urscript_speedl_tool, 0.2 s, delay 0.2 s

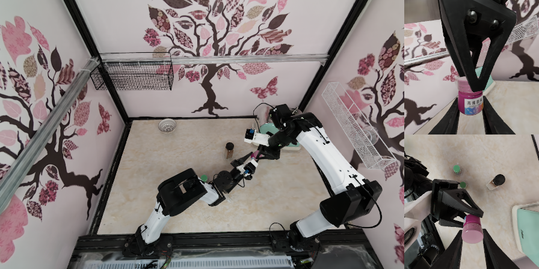R 233 637 419, -36 92 12, 32 0 95, 34. L 217 679 427, 72 -24 65, 69 38 -62, 32. Camera 890, -1 77 64, 100 1 0

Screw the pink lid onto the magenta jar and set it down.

speedl(in_tool([-0.001, 0.000, 0.002, 0.00, 0.00, 1.81]), a=5) # right
rq_move(198) # right
speedl(in_tool([-0.001, -0.003, -0.001, 0.00, 0.00, 0.00]), a=5) # left
rq_move(198) # left
